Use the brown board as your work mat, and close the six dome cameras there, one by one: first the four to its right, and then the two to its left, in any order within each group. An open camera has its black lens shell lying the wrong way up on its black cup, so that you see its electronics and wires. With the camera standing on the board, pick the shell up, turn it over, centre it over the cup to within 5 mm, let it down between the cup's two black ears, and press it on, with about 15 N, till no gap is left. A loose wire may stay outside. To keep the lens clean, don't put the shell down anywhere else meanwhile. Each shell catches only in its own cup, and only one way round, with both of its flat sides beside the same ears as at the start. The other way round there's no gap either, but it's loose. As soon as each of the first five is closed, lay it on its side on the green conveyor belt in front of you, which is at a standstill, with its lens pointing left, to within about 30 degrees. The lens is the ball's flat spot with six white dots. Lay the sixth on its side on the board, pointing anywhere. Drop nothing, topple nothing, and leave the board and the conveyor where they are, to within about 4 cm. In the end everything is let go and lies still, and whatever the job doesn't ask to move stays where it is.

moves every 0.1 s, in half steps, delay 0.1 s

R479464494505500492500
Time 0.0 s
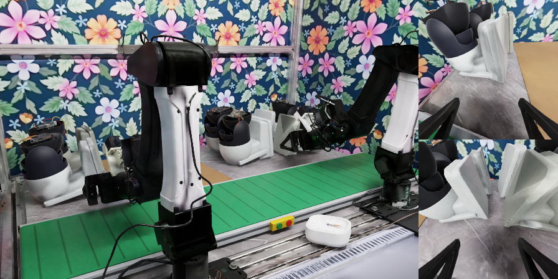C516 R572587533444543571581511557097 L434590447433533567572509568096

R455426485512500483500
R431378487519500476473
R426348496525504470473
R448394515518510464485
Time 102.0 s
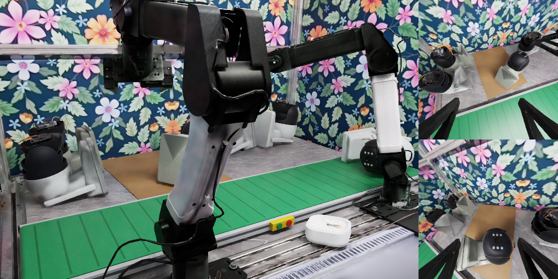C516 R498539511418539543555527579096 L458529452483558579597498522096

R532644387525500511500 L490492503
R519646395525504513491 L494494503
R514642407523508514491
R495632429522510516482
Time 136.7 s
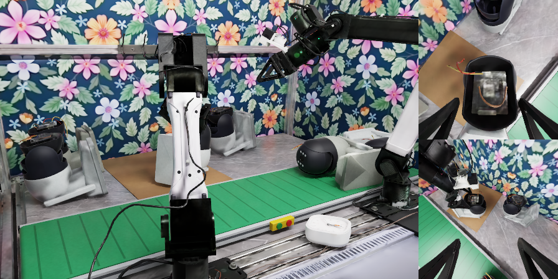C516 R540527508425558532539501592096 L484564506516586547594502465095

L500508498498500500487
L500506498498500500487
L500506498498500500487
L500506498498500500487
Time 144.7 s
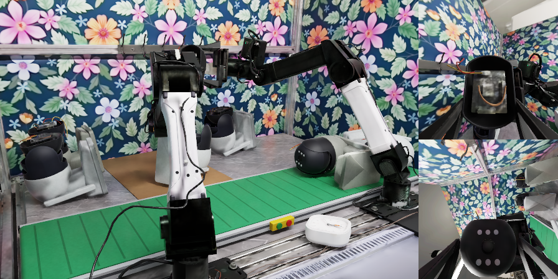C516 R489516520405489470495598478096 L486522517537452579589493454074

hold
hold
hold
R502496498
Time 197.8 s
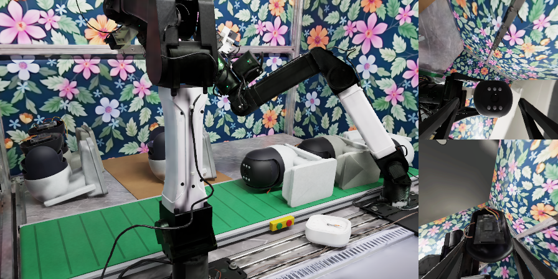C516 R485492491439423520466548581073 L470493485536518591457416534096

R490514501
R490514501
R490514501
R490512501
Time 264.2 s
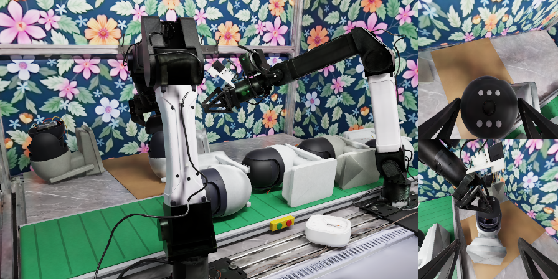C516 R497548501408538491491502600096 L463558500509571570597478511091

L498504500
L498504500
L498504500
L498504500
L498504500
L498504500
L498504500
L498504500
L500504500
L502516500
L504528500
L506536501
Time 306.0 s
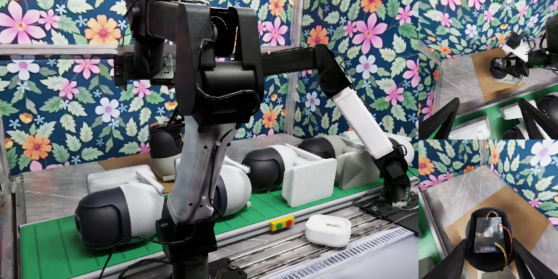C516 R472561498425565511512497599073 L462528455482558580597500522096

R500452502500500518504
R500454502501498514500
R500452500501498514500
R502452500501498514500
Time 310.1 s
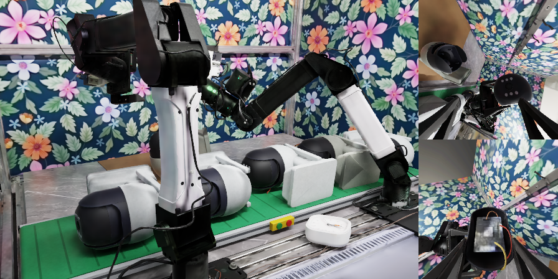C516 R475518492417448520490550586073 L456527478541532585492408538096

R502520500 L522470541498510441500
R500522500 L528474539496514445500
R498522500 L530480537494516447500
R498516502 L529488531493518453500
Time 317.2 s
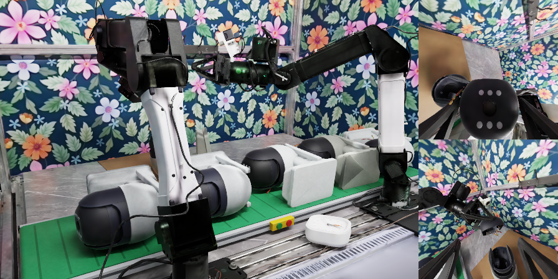C516 R491521494401497513512520597096 L462534497547548574562422512094

R528668499527492418500 L487566509504528575490
R528646501522492430500 L487564509503526571490
R528622503518492442500 L485562510501524568490
R521582506512496461500 L485562510499520562490
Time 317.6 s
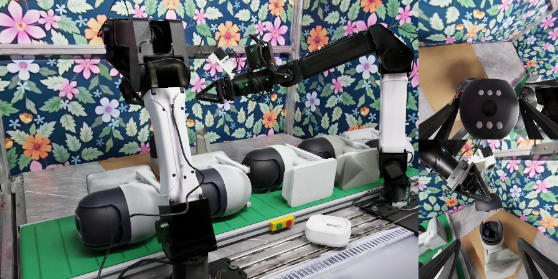C516 R494539493405528512513503599096 L462540498537561570586450499094

R513554507507498475500 L487564509498516558490
R509538509502498484500 L491572507498510540490
R505528509501500488500 L493568505499506526490
R503524508499500492500 L491534507506502517490
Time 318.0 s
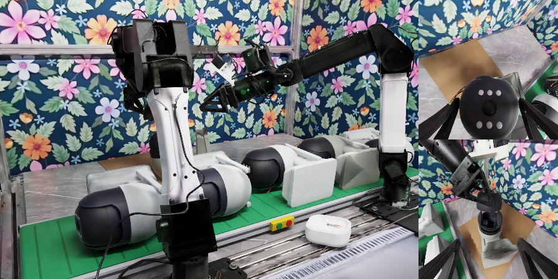C516 R496545492408537511511497599096 L462551498527572564595472492094

R503524508499500492500 L491502511511500511490
R503522506499500494500 L493484511513498507490
R502520504 L495480510512500505490
R498516500 L497488506508500503490
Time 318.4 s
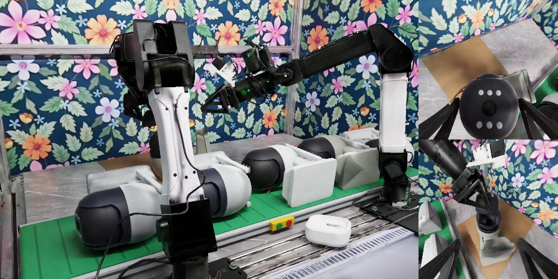C516 R497546494409539512512497599096 L461554498524573565597476491094

R498514498 L499494506
R496514498 L500496504
R496512498
R498510500
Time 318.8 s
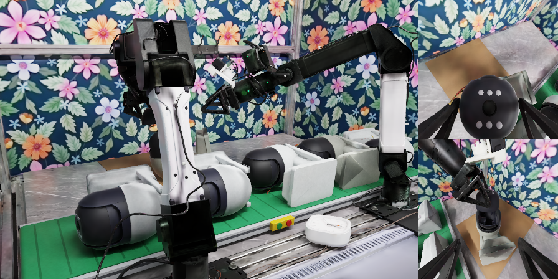C516 R497546494409540512512497599096 L461553499523571566597478490094

R498504498
hold
hold
hold
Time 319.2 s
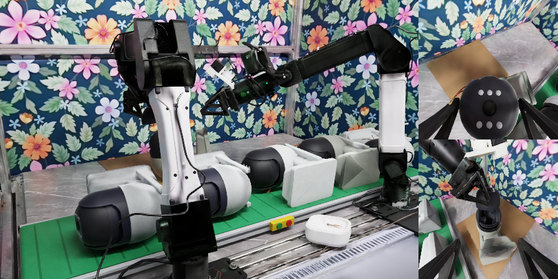C516 R497547494409540511511497599096 L461553499523571567597478490094

L506510501502498498490
L510518503506494497490
L512522505509494495490
L507518513511492495490
L498502516512494497490
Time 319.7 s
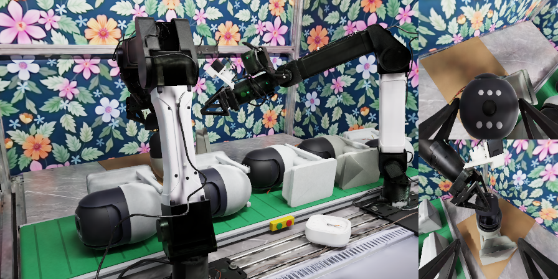C516 R497547494409540511511497599096 L463558498523570568597476492094

L497494514510496499490
L497486512508498501490
L497486510506498501490
L497492506
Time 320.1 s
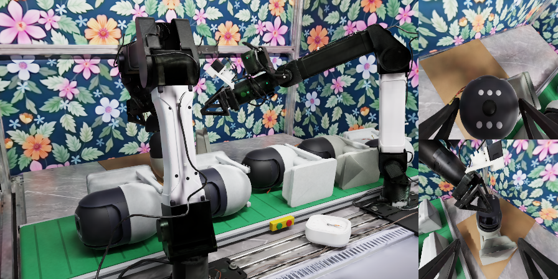C516 R497547494409540511511497599096 L463558499522568570597476492094

L500494504
L498496504
L500496502
L502510502
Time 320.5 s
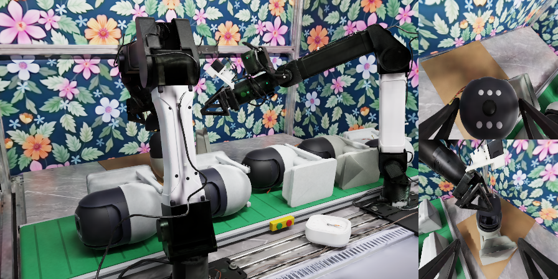C516 R497547494409540511511497599096 L463557499522567571597476493094

L504522500
L504522500
L502516500
L500504502
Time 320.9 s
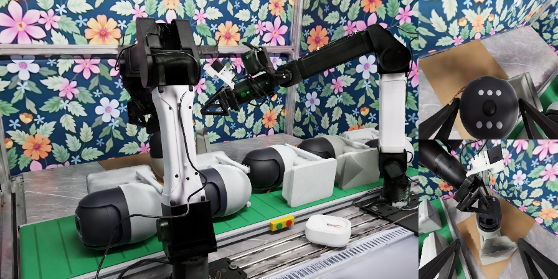C516 R497547494409540511511497599096 L464559499522567571597476493094

L498504502
L498506500
L498506500
L500506500
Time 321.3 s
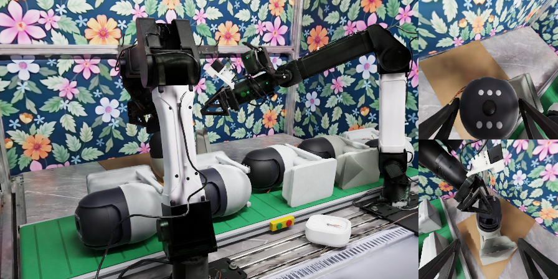C516 R497547494409540511511497599096 L464559500522566571597476492094

L498504500
L500504500
hold
L500504500
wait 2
L502516500
L504528500
L506536501
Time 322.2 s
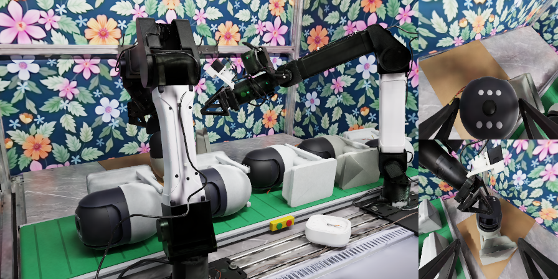C516 R497547494409540511511497599096 L464560499522567571597476493094

L508534503
L504518504
L499506506
L498498504
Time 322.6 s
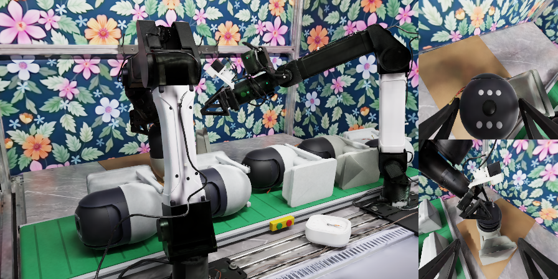C516 R497547494409540511511497599096 L465565499522567571597476493094

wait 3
L505538486486498497490
L513578471475498493490
L521612450457498489490
L532642427443500484490
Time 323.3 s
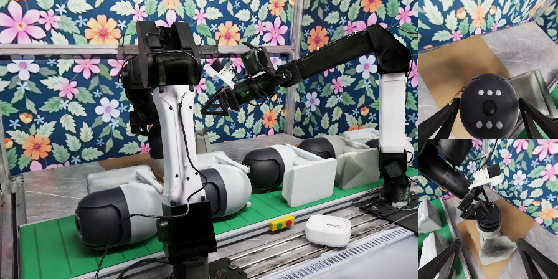C516 R497547494409540511511497599096 L465567499521568571597477493094

L538662407430500480490
L546686386416500475490
L552698371408500474490
L556710355398498471490
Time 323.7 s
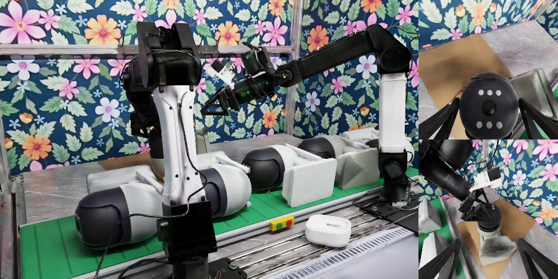C516 R497547494409540511511497599096 L465568499521568570597477493094

L561722342391500468490
L569734326385500466490
L572742317379500465490
L575748307375500465490
L560710350399500469490
L546668390422500476490
L532622425446500482490
L518576460467500486490
L511516487490500495490
L503456512512500501490
L503456512512500501490
L503456512512500501490
L503468508508500499490
L506482503502500498490
L506480503
L506480503
L506480503
L506480503
L506480503
L506480503
L506480503
L506482503
L506482503
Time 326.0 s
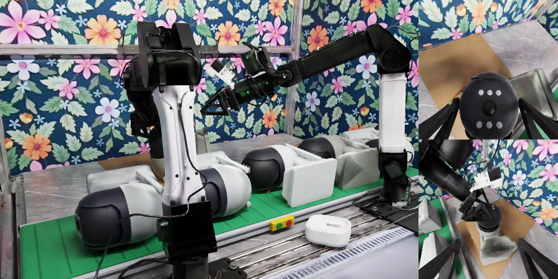C516 R497547494409540511511497599096 L465568499520569570597477495094

L504482502
L502484502
L502486502506504501490
L502486502506502501490
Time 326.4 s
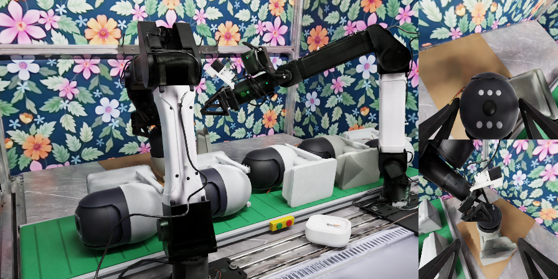C516 R497547494409540511511497599096 L466568499520569570597476495094

L502488504506502501490
L500488504506502501490
L500490504
L497492506
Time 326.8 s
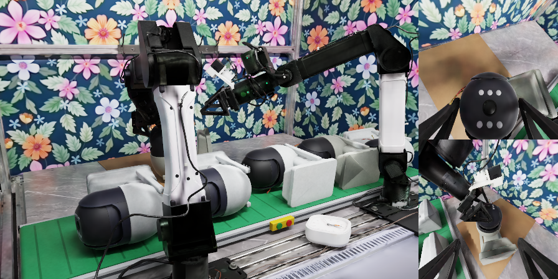C516 R497547494409540511511497599096 L466567499521568570597476494094

L497494506
L495496506
L495496506
L497496506
L497496506
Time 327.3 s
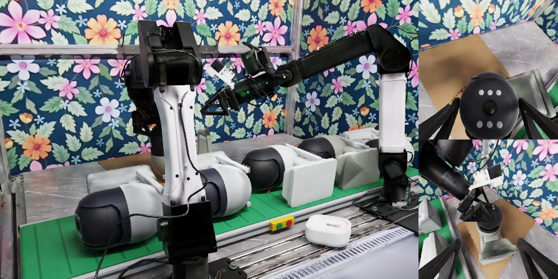C516 R497547494409540511511497599096 L466566499522568570597476494094

L498498504
hold
hold
hold
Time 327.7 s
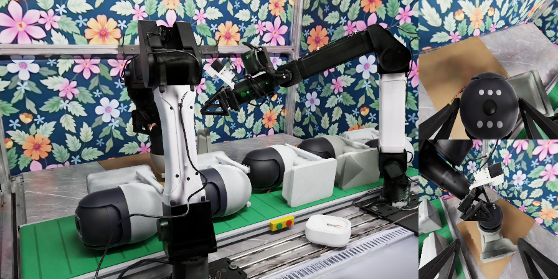C516 R497547494409540511511497599096 L466566500521567571597477493094

L500504498
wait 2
L500504498
L500504498
R529486511498506496500 L495534493488500497490
R556472520497510492500 L489566489481500494490
R601452533494516485500 L499600470465500490490
R639432539492522483500 L507634450451500487490
R657426539492526481500 L513652437441498484490
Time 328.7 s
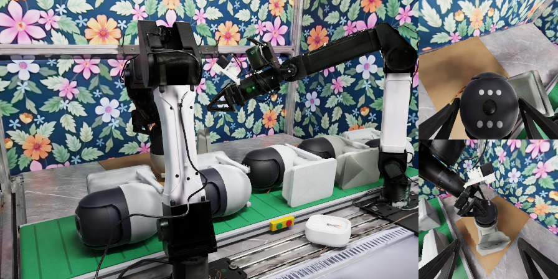C516 R504543498411543516516498599096 L466566500522567571597477493093

R662436531488526477500 L522668426434500481490
R648454526487524474500 L516630447449500487490
R636460523487524474500 L512590467465500490490
R611472512488518479500 L505544488484502496490
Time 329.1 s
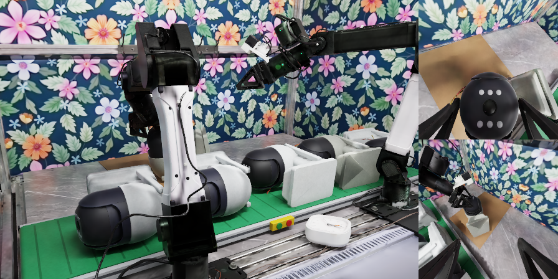C516 R527531506417548528531499595096 L464568500521568571597476494093

R590478502490514483500 L497504508500502500490
R559492494491506487500 L499506506500502500514
R535496490493502489500 L499508506
R521494488497498494500 L490472497
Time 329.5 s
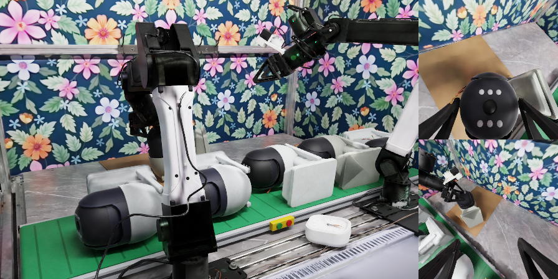C516 R538528509423555532539500592096 L464567501521566572597476493095

R515490488 L482452478492500499500
R513488489 L504442444494492501500
R511486491 L526450408494482503500
R511484493 L574512387494474499491
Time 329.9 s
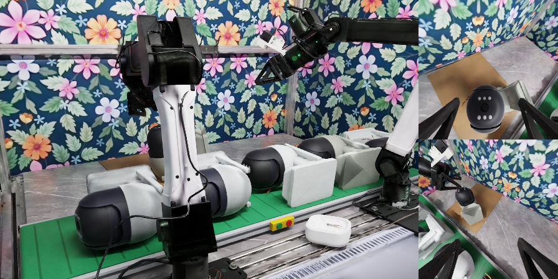C516 R539529508424557531538500592096 L464549500520556580598481489096

R507484495 L602566394494468499491
R505492494 L614626430492466495482
L594644466494462495482
L546632505496460498489
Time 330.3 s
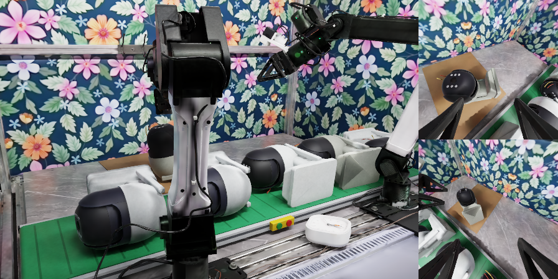C516 R540526507424557531538500593096 L487548483517549585598482491077

R498504500 L511612527498460498500
L481578530496464502500
L468572521490470503500
L467576507482478502500
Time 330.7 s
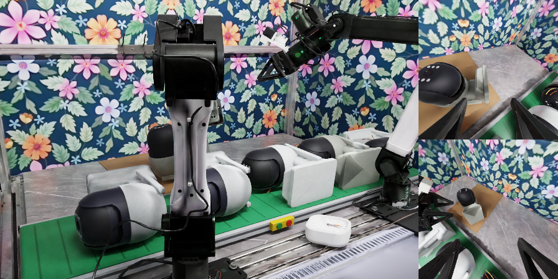C516 R541526507424557531538500593096 L494554486509541591598479499071

L474584497477482504500
L477592493472484503500
L477598492470486503500
L481588492472488503500
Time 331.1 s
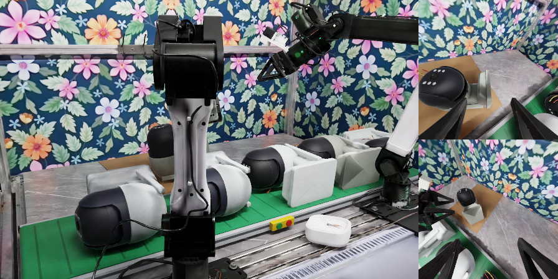C516 R541526507424557531538500593096 L493555487506540592598479502071

L487568491477492504500
L493538491486494503500
L496514496494498501500
L500506498
